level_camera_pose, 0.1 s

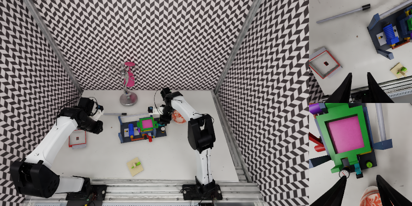R 44 787 508, -28 96 7, 7 -5 100, 69. L -325 712 392, 6 97 25, 97 0 -26, 34. Camera 880, -1 77 63, 100 1 0
R511697377472596507507495600069 L419678348506597525597500474034

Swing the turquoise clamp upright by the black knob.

R512689378465592515532496595070
